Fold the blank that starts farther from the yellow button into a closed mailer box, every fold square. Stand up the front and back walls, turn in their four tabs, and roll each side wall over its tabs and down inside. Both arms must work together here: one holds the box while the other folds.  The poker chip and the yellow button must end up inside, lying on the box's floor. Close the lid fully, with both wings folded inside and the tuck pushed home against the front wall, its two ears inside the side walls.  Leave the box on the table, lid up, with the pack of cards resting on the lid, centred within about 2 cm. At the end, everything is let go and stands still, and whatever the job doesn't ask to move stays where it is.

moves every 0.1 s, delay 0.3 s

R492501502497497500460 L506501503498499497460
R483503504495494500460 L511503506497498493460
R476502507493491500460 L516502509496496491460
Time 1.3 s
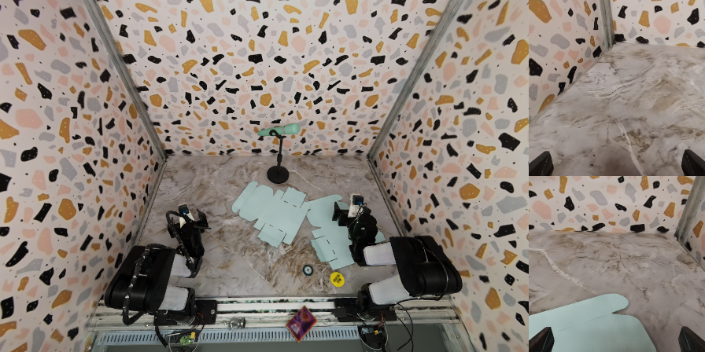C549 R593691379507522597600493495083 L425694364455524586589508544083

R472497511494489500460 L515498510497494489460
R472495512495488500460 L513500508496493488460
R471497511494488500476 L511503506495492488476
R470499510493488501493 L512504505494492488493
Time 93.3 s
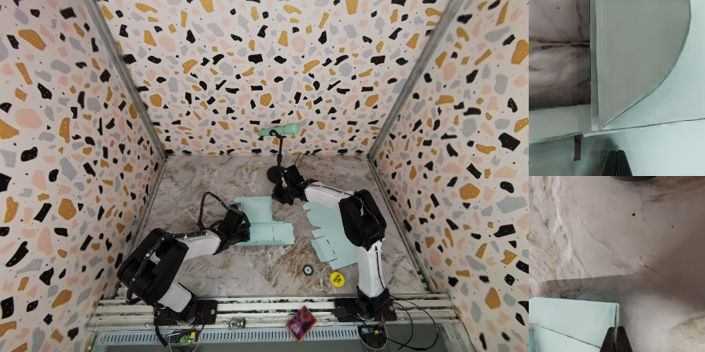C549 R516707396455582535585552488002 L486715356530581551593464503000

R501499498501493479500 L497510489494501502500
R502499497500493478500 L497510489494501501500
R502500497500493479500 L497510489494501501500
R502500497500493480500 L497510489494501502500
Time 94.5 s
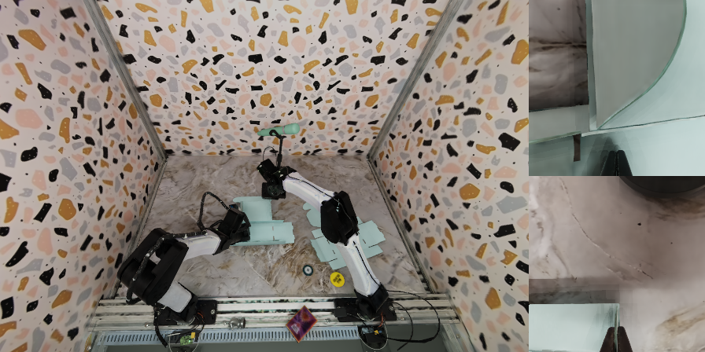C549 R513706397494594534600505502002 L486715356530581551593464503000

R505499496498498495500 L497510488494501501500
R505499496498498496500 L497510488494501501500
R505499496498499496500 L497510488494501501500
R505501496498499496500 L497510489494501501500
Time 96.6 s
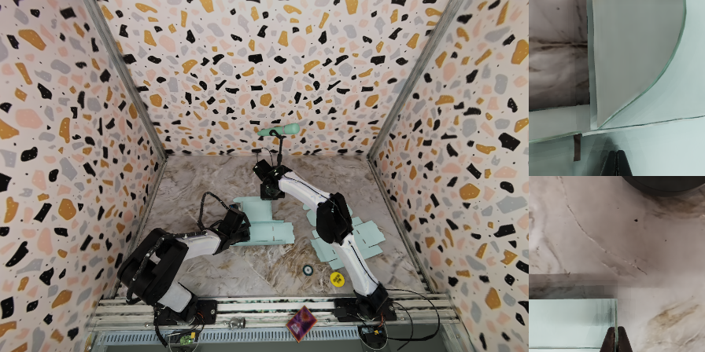C549 R514706396502595532600497505011 L486715356530581551593464503000

R496499503 L497510489494501501500
R495499503 L496510489494501502500
R495499503 L497510489494501502500
R496499503 L497510489494501502500
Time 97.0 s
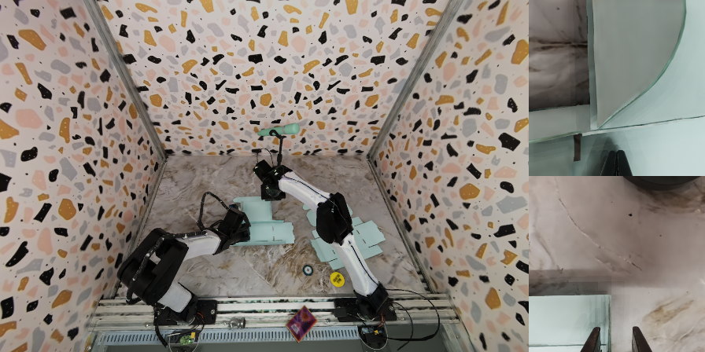C549 R515707395503595532600495505023 L486715356530581551593464503000

R496499503 L496510489494501502500
R496499502 L496510489494501502500
R497499501 L497510489494501502500
R498499501 L497510489494501502500
R498499500 L496510489494501502500
L496510489494501502500
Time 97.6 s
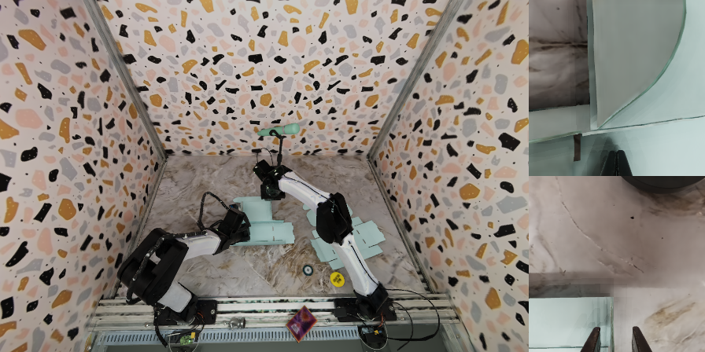C549 R514707396502595532600496505023 L486715356530581551593464503000

L496510489494501502500
L497510489494501502500
L497510489494501502500
R500493500 L496510489494501502500
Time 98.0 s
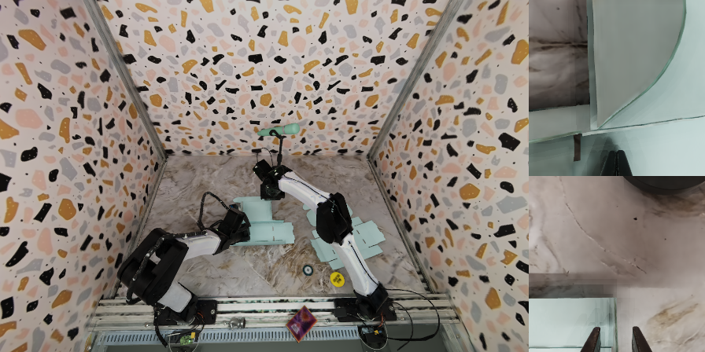C549 R514706396501595532600497505023 L486715356530581551593464503000

R500487500 L497510489494501502500
R501481499 L497510489494501502500
R503481496 L496510489494501502500
R505482494502500500500 L496510489494501502500
R506484493505500501500 L497510489494501502500
R507480493508500503500 L499496493494501502500
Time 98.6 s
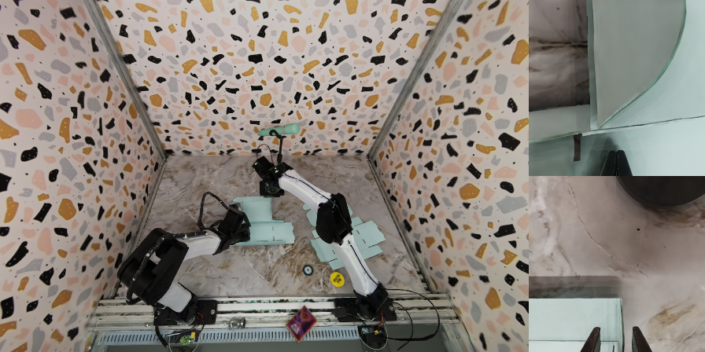C549 R512700398498594535600500505023 L486715356530581551593464503000

R503463498514501507500 L502481497494501502500
R499457504515501508500 L502480497494501501500
R498456503513501507500 L501473499496501499500
R500461501509501506500 L502464503499502496500
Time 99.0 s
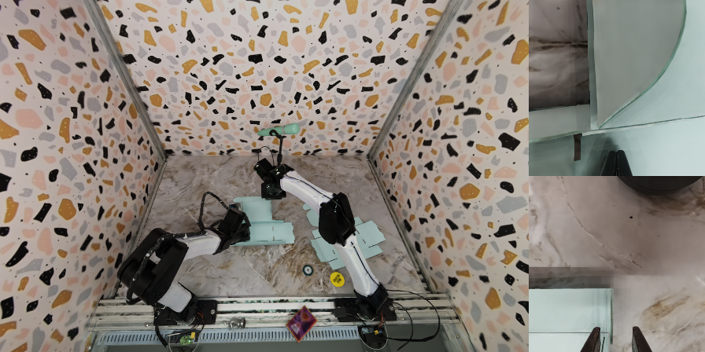C549 R515702394499594535600499505023 L485715356528583548594466504000

R504467494505501505500 L503456506500502494500
R506467491503501505500 L504449510501503492500
R504470484502501506500 L498453511501504490500
R502475477501501508500 L492458508499505489500
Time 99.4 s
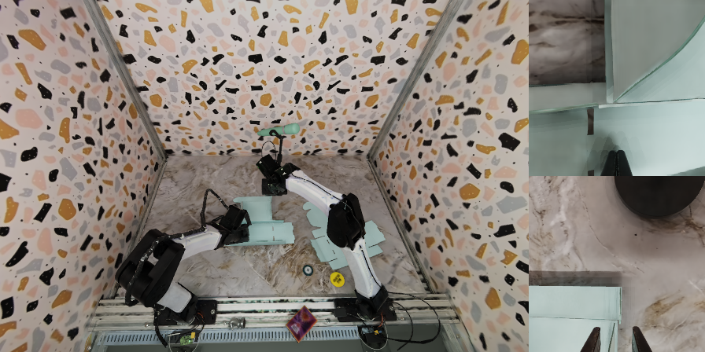C549 R514692395492590543600506506023 L483712353525589539595470507000

R501481471500501508500 L487463506498505488500
R496483471500501509500 L488463506499507487500
R493486472502501511500 L496461510502507491500
R492490472502501512500 L503461513504507494500
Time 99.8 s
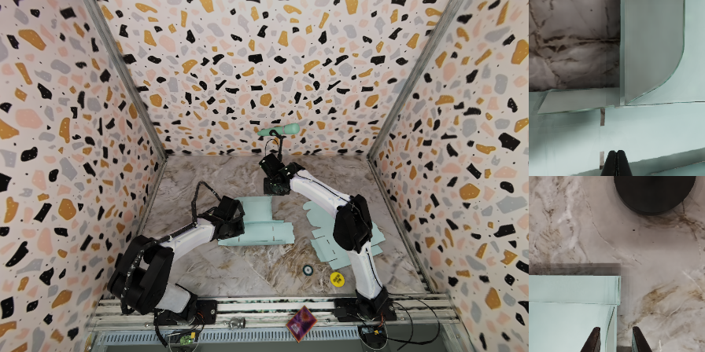C549 R515689390489590542599509506023 L477706354528590534594467510000

R493493471502502513500 L508461516505507498500
R491491473503502514500 L506464517505506499500
R490491473504502514500 L504469517504505501500
R489491474504502515500 L501472516503504502500
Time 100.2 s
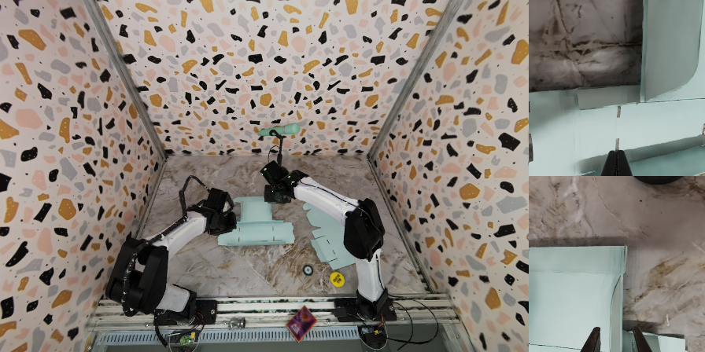C549 R514690380484590540599516505023 L474701355531590530593465509000

R489491474504502515500 L500472517503503503500
R490492475504502515500 L499471518504502503500
R490498477504502514500 L504474524503502507540
R490505480504502513500 L509477531502503510540
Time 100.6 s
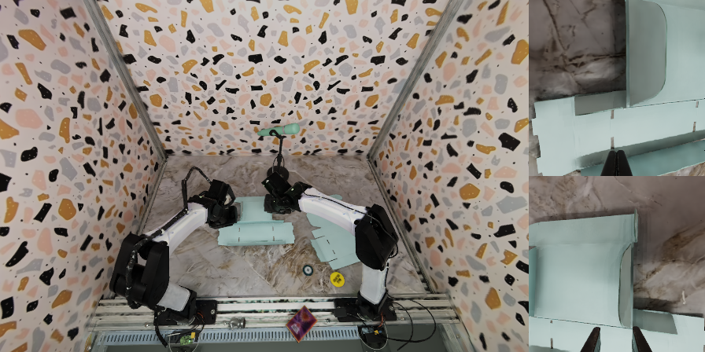C549 R512692370476588540597525505023 L474696358528592526595470507000

R489511481504502513500 L512480537501503512526
R489514482505502513500 L514482536500503513500
R489518489505502511476 L510485527501502512500
R489521497505502510476 L508487520502501511500
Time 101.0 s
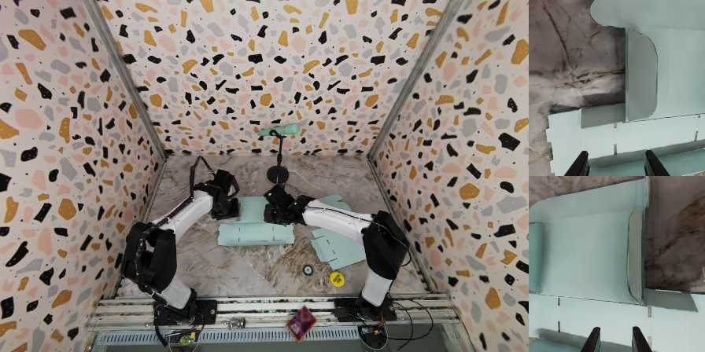C549 R511698362469586540595532504023 L475694366519596523598480505039

R490515504506502508492 L505488512502500508500
R493515505504502506500 L506489514503500508500
R496514503503501504500 L508490517503499509500
R498512502503501503500 L507489515504499506500
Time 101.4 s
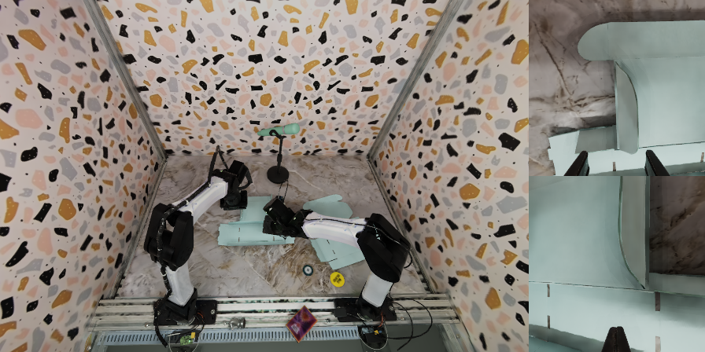C549 R508707359464583542592538504000 L478695373504598519600495502039

R500512501502501502500 L505487511504498502500
R501513500 L502484507505498499500
R501513500 L502482508505498498500
R502512499 L504482509506498497500
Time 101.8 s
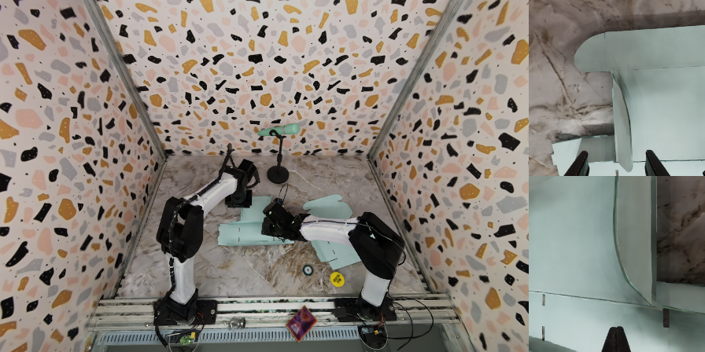C549 R507711359462582543592540505000 L480697375496599517600504501039

R502512499 L504482509506498497500
R504511497 L504485508505498497500
R506512496 L503488506504499497500
R507511495 L502491503503500498500
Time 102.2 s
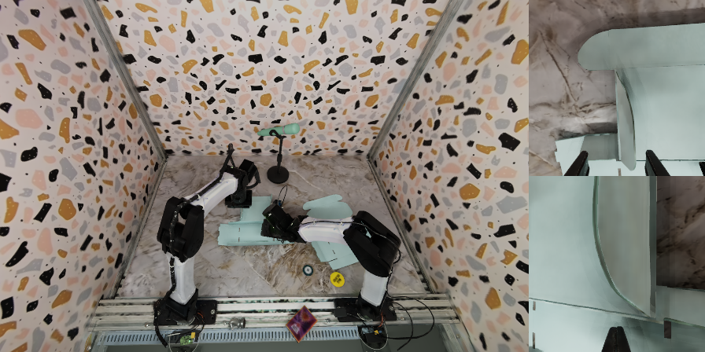C549 R507713359462582543592540505000 L480695375496598518600504502039

R506510495 L502493501
R506509495 L502493501
R508511494 L501494501
R510514492 L501495501
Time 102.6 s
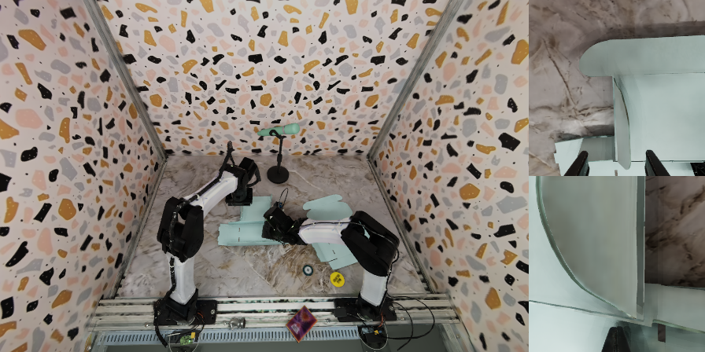C549 R508716359461581544591541505000 L480694377497598520600503503039

R511515491 L501497501
R512515490499501497500
R512515490498501497500
R513515489497501496500
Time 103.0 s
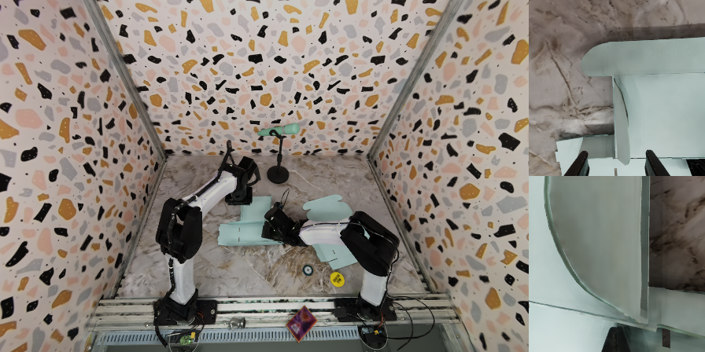C549 R507715359459579546590544506000 L480692377498598521600502503039

R513515489497501496500
R513515489497501495500
R513515489497501495500
R513515489497501495500
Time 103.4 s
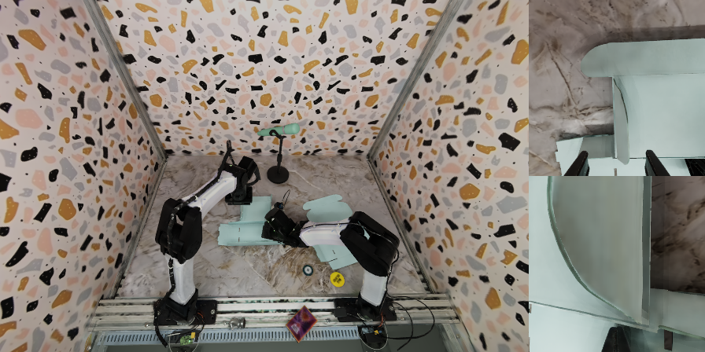C549 R507715359458578546589545506000 L480692377498598522600502503039

R513515489496501495500
R513515489496500495500
R513515489496500495500
R513515489496500495500
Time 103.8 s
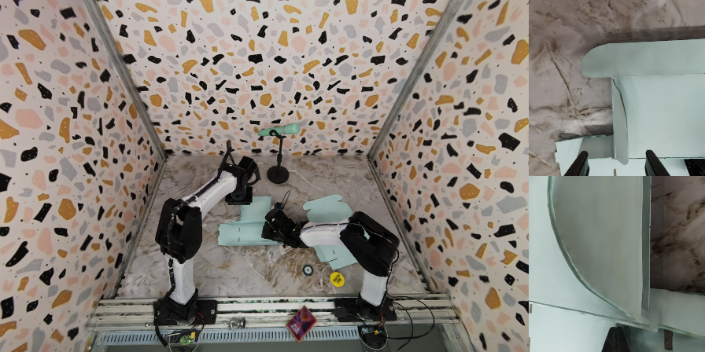C549 R507715360458577547589545506000 L480692377498598522600501503039

R513515489496500495500 L500512500500498504500
R513515489495500494500 L501521500500497507500
R513515489495500494500 L500525500499496508500
R513515489495500494500 L498530498498497508500
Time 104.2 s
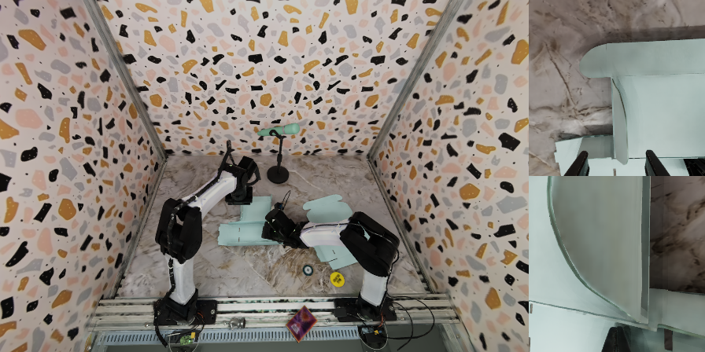C549 R507715360457577547589545506000 L480692377498598522600501503039

R513515489495500494500 L494534497496497508500
R513515489495500494500 L492534496496497507500
R513515489495500494500 L493532497497498506500
R513515489495500494500 L494528496497498506500
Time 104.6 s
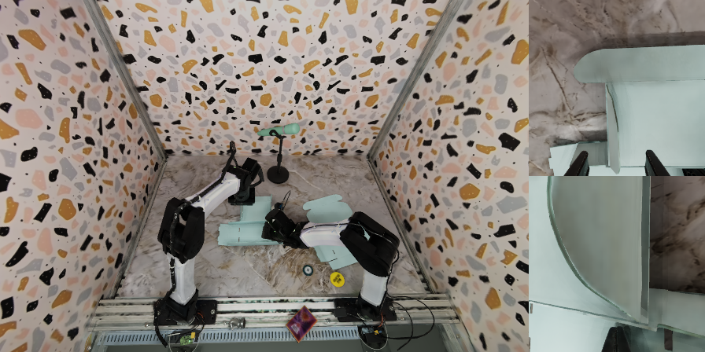C549 R507715360457577547589545506000 L482695378495597524600504504039

R513515489495500494500 L495523497497498505500
R513515489495500494500 L495520497497498505500
R513515489495500494500 L495519496497498505500
R513515489495500494500 L495519495496499505500
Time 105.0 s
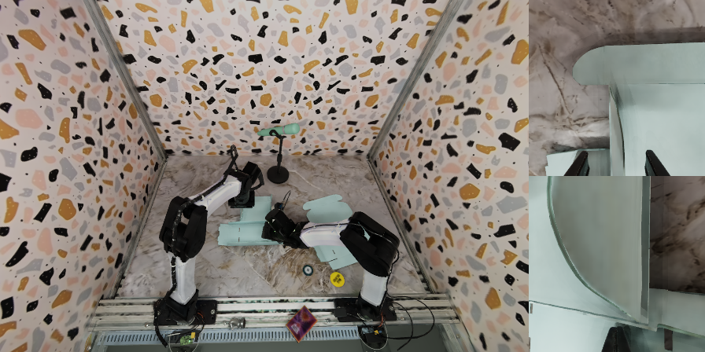C549 R507715360457577547589545506000 L481698378493597524600506505039

R513515489495500494500 L494519494496499505475
R513515489495500494500 L495516494496499504475
R513515489495500494500 L496509496497499502486
R513515489495500494500 L498502499
